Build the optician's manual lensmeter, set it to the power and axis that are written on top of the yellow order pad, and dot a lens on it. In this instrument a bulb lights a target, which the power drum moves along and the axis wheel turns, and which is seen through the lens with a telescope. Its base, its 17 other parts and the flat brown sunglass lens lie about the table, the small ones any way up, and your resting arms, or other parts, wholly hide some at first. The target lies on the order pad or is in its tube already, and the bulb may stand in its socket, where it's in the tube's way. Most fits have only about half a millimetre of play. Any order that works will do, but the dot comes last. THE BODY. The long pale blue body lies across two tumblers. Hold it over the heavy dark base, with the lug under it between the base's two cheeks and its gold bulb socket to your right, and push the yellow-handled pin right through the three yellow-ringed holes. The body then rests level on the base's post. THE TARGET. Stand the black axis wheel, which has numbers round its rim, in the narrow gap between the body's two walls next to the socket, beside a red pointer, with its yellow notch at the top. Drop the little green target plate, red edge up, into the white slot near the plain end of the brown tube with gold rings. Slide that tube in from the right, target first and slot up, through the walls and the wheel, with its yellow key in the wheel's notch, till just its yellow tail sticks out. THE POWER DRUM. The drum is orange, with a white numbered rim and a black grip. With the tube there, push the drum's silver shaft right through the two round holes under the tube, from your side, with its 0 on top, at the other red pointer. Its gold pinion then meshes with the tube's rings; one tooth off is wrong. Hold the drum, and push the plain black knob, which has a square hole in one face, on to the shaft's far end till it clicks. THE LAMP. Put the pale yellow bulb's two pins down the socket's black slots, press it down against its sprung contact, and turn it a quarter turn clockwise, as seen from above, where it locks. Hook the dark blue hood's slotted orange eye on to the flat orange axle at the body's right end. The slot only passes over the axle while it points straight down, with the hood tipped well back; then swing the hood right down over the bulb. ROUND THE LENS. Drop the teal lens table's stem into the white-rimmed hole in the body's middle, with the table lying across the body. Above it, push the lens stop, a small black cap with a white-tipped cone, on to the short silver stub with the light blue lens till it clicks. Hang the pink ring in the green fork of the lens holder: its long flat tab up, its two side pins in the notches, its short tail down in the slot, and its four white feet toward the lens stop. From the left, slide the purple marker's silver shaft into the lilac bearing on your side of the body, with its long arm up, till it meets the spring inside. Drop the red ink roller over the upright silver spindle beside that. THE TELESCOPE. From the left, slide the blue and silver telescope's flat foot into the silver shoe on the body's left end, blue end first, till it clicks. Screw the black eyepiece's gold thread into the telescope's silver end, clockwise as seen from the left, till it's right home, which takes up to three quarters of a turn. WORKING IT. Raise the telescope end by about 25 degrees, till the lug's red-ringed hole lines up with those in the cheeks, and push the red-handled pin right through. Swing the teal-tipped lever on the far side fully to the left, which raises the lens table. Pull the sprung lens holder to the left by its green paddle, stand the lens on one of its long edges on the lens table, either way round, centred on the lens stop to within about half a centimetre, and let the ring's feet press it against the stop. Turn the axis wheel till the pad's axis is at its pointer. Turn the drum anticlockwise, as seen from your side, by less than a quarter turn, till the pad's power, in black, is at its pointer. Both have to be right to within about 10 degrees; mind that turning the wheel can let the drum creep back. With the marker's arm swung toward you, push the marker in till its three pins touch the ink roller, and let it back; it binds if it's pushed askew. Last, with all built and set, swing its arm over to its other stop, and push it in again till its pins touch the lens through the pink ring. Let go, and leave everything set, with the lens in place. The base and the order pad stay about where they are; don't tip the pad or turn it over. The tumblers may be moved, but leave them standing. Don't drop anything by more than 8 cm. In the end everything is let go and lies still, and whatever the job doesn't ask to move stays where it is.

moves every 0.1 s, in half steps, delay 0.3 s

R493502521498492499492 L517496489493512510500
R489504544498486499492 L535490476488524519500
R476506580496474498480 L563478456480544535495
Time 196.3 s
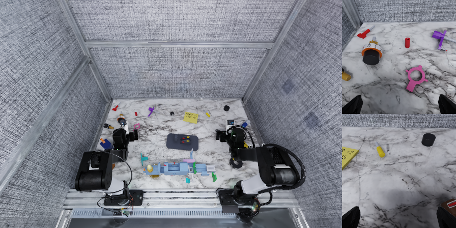C550 R590700382498547588600499503095 L431696381492542590600503508096

R466500609499462497484 L586470443474562545495
R459496623501454498476 L600476435469574551493
R452500622499450497484 L599482432466578557500
R449504615497448496476 L599486427466582557495
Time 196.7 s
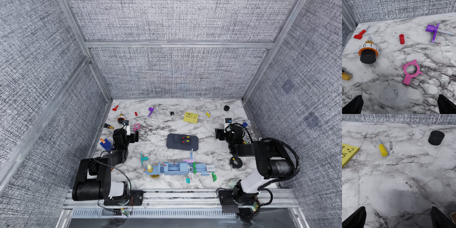C550 R588703389493550586600499509076 L436694377497547588599513497093

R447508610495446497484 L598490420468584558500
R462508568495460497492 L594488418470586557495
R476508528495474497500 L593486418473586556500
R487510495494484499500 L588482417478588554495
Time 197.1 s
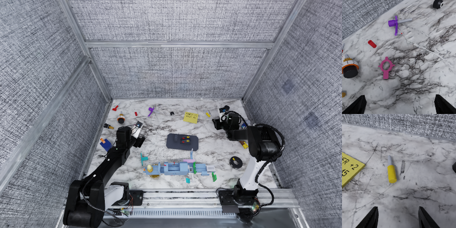C550 R582704410475550583596498530046 L451689369515559579584535458086

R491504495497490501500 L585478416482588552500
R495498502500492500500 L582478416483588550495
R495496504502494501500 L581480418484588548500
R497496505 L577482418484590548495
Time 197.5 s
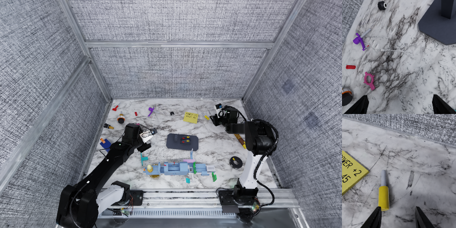C550 R579705416466552578591498540042 L467686358528573562546547424080

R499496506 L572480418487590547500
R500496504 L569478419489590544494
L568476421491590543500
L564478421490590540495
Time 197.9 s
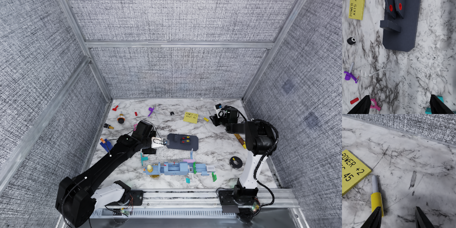C550 R578705416464552577590499543042 L482682347534584543495547412074

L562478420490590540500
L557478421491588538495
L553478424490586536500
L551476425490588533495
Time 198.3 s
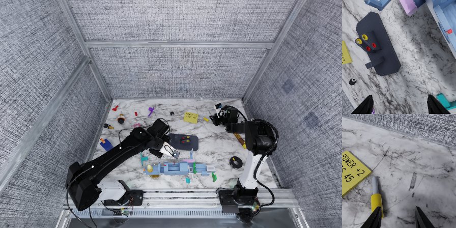C550 R578705416464552577590499543042 L497677337533591524447539425068

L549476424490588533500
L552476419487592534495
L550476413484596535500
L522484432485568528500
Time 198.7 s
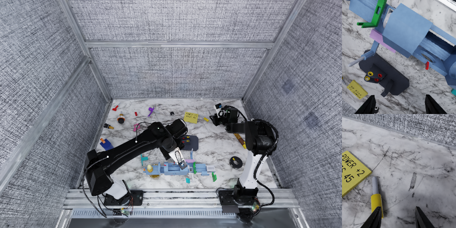C550 R578705416464552577590499543042 L510673328526596510415528456062

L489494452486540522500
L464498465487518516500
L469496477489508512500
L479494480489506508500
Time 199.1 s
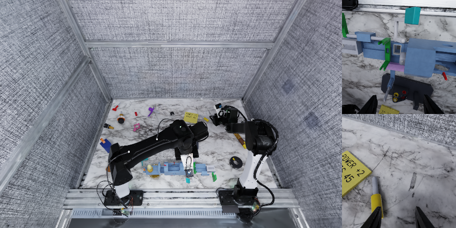C550 R578705416464552577590499543042 L522670320517599500402517495058

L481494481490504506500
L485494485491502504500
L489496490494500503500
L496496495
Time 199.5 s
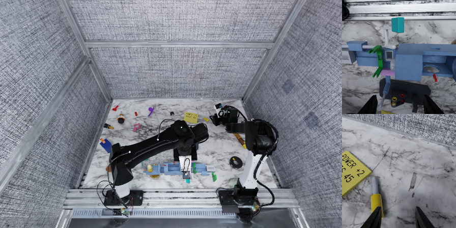C550 R578705416464552577590499543042 L520670318512599497401512500058

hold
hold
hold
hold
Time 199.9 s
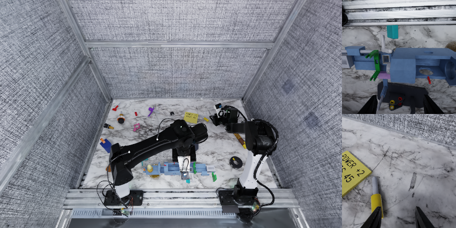C550 R578705416464552577590499543042 L518669316510599494401510500058

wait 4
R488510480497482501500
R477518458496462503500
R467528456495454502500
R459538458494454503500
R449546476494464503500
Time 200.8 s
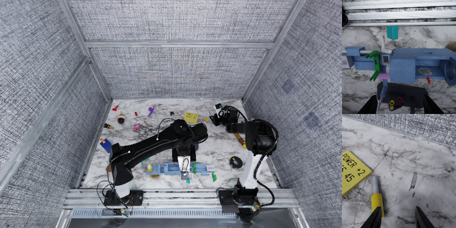C550 R578705415462552576589499546042 L518669316510599494401510500058

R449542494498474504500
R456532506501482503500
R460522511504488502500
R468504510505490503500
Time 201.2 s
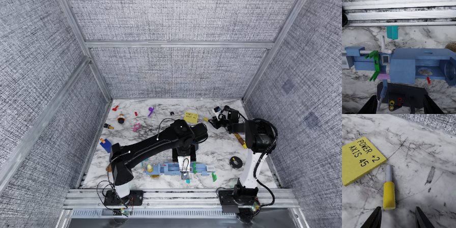C550 R575711412450554567581501559042 L518669316510599494400510500058

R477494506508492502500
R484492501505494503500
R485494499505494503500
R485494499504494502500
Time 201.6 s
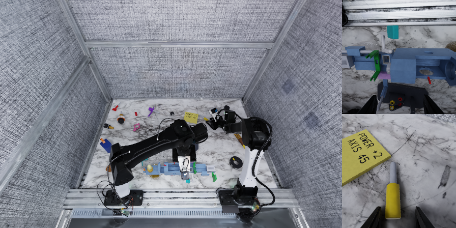C550 R572716413447555565579503562042 L518669316510599494401510500058

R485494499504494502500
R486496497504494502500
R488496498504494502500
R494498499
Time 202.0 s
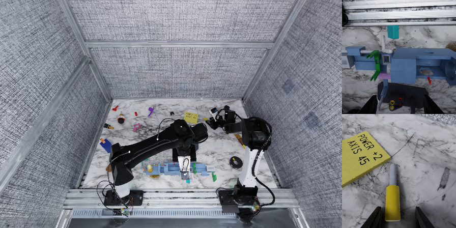C550 R572715414447554565578502562042 L518669316510599494401510500058

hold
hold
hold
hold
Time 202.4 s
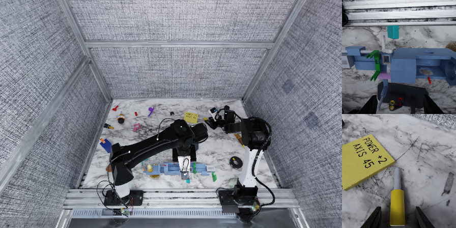C550 R570714414445553565577502564042 L518669316510599494401510500058

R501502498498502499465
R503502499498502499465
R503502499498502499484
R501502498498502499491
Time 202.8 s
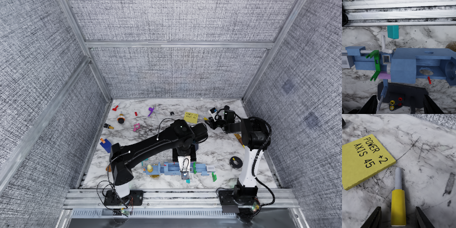C550 R570715414444553564576502565032 L518669316510599494401510500058

R501502498498502499491
R501502498498502499491
R501486498
R501470498
R503446499
R501422498
R502424501
R503434508
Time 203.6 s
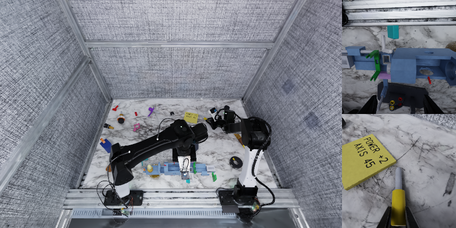C550 R570714413444553564576502565016 L518669316510599494401510500058

R503454508
R502470505
R502470505
R503468508
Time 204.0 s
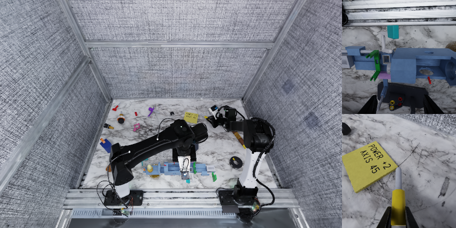C550 R570709413444554563576503564016 L518669316510599494401510500058

R503466508507500499490
R502468510507500499490
R502480505
R502494501
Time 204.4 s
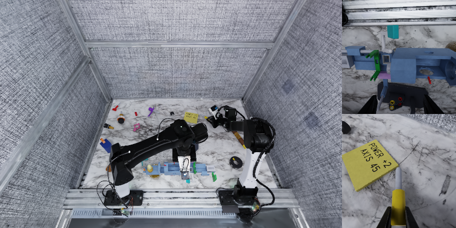C550 R570708412445555563577504564016 L518669316510599494401510500058

R501506498
R501508498
R501506498
R501506498
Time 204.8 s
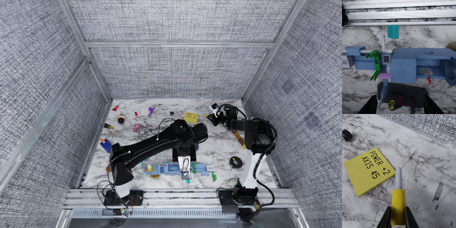C550 R570704414445553565577501564016 L518669316510599494401510500058

R501506498
R501506498
R501506498
R501506498
R501506498
R501506498 L498516499497500505500
R501506498 L497530501495498509500
R501506498 L497540501494498512500
R501506498 L496542500494498512500
R501506498 L494536499494500511500
R501506498 L495530497495500509500
R499506497 L495526497496500507500
R499504497 L493528496496500507500
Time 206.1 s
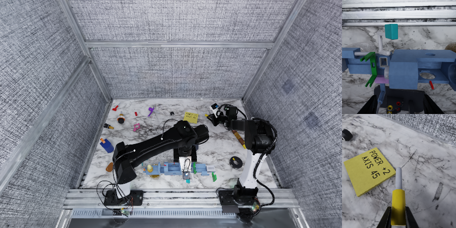C550 R570704414445553564577501564016 L519674317506599492400506499058

R499504497 L493530496496500507500
R501506498 L493530496496500507500
R501506498 L495524497496500507500
R499504497 L493516496497500505500
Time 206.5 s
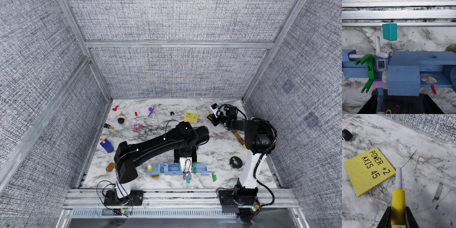C550 R570704414445553564577501564016 L519677317504600491400504499058

R498504499 L493512496
L491508495
L491508495
L491508495
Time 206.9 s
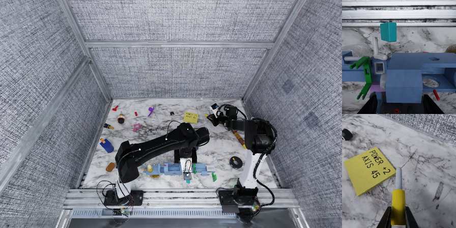C550 R570704413445553564577502564016 L519679317502599490400502499058

L493506496
L495504497
L496502498
hold
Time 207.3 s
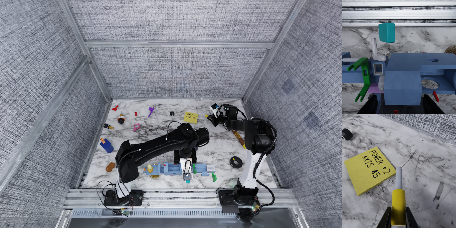C550 R570705413445553564577502564016 L519680317501599490400501499058

hold
hold
L500498500500500500467
L500498500500500500467
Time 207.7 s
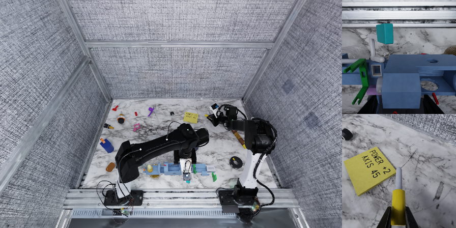C550 R570705413445553564577502564016 L518680317501599489400501499058

L500498500500500500482
L503498499499500497487
L503498499499500497487
L503498499499500497487
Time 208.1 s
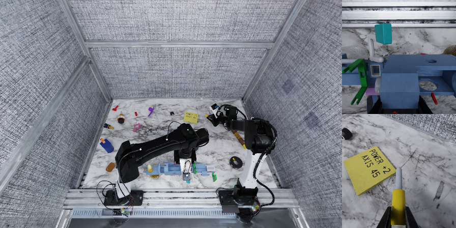C550 R570705413445553564577502564016 L518680317500599489400500499039

L500486500
L500474500
L502456501501500494490
L502438501503500490490
L499444497502500492490
L497458494
L493470492
L493474492
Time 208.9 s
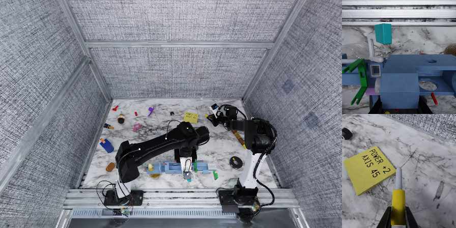C550 R570705413445553564577502564016 L519677318503600491400503498039

L497474494
L498474495
L500476496
L499480497
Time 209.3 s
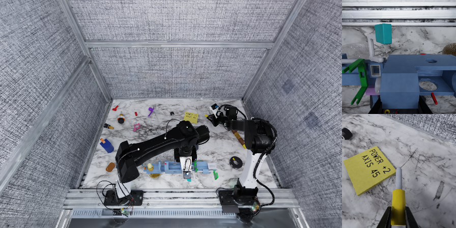C550 R570705413445553564577502564016 L519676317502600490400502498039

L497488496
L497492496
L499494497
L499494497
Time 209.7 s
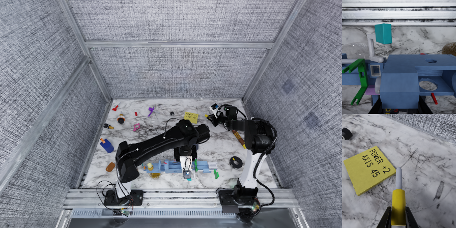C550 R570705413445553564577502564016 L519674317503600491400503498039

L501496498
hold
hold
hold
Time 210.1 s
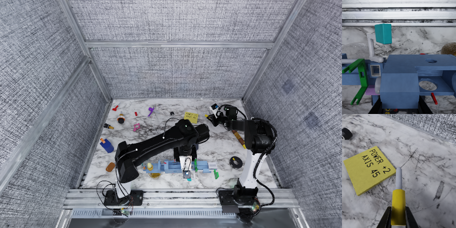C550 R570705413445553564577502564016 L518673317504600491400503498039

hold
L498498508501492498490
L496494516501484498490
L494488529502468496490
L493482539502456496490
L493480544503448495490
L495478545503444495490
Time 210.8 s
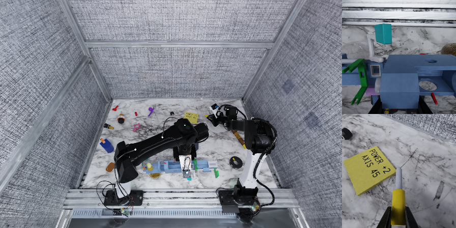C550 R570705413445553564577502564016 L518672318505599490400504495039

L495480545501442494490
L497482546501442494490
L497482546502442492490
L499482545502442492490
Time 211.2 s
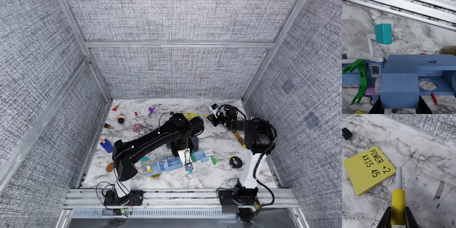C550 R570705413445553564577502564016 L516670324508599492404505471039

L500482543502442492490
L504482545504442493490
L505482546504442493490
L505486547504440493490
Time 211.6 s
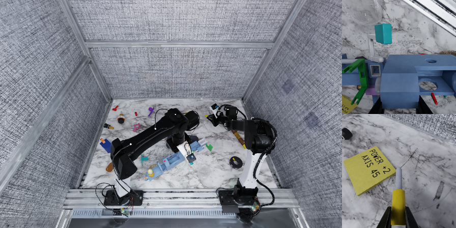C550 R570705413445553564577502564016 L513669330510599494416505446039

L504490549504440493490
L503496551503440495490
L506494553503440495490
L507494556505440494490
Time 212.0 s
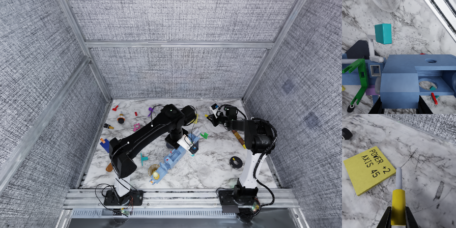C550 R570705413445553564577502564016 L512667335513599496434506425039

L509498557505440496490
L506506557502440496490
L508508558504440497490
L510510559504438497490
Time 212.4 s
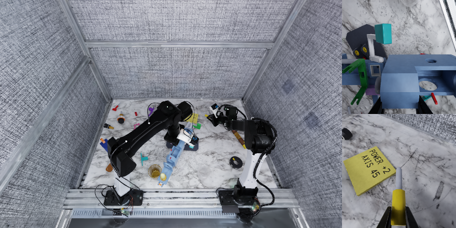C550 R570705413445553564577502564016 L510665340515599499458506409039

L511510560504438497490
L513510561504438497490
L511510562505438496490
L509512561504438497490
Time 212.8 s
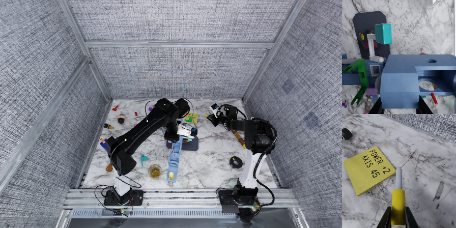C550 R570705413445553564577502564016 L508664344515599502485504401039

L510512559504438497490
L511512560505440496490
L510512559504440497490
L510512559505438498490
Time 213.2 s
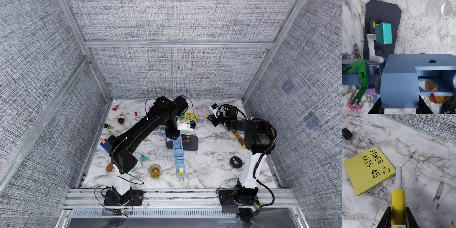C550 R570705413445553564577502564016 L507664349515599504513502401039

L510512559505438498490
L509514557505438498490
L508516554505438498490
L507516556505438498490
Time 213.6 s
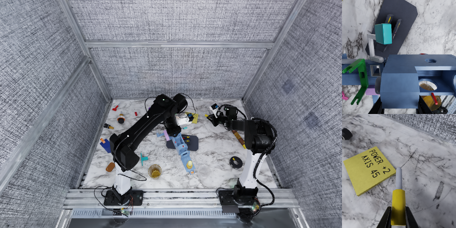C550 R570705413445553564577502564016 L506664353514599506540500408039

L506516553505438498490
L508516554505436498490
L506516553506436501490
L507516551506436501490
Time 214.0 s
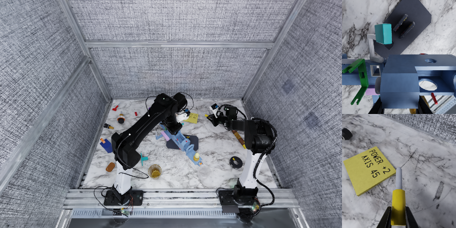C550 R570705413445553564577502564016 L506665356512599507563498423039

R507488481491512495490 L506518548505438503490
R515476463480522490490 L503520547505438503490
R521460421465538481490 L502522544505442503490
R524442384452548475490 L501522541505446503490
